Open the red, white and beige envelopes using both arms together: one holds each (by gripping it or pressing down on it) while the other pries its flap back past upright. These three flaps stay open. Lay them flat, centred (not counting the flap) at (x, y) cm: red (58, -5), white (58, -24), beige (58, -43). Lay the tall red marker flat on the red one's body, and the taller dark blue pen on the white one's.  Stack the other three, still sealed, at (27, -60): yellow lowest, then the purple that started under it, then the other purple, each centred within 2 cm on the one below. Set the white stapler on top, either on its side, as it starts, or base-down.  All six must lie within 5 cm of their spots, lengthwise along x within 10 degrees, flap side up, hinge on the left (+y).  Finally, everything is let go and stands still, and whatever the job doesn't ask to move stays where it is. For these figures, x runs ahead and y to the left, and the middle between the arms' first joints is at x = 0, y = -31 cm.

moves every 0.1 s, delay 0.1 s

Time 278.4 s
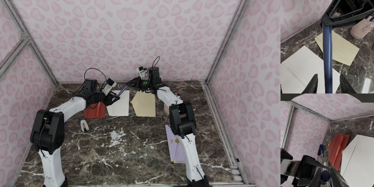C551 R479690414406526524533588533017 L464700402574553542558483420039

L506499510502498499495
L505497509502498499495
L504497508502498499492
L504497507502498499492
L504497507502499499492
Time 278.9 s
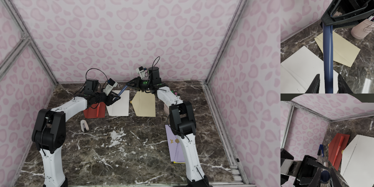C551 R479690413406526524533588533017 L465701403573553542558482420030

L504498506502499499492
L503499504501499500492
L501500502500500500492
L500500501500500500492
L499500501500500500493
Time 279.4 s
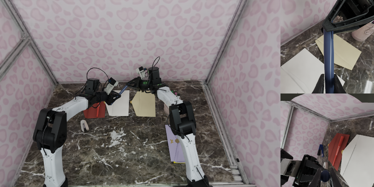C551 R479691414407526524533588533017 L467701405574552543558483421016

L498500500500500500494
L499500500500500500495
L499500500500500500495
L500500500500500500506
hold
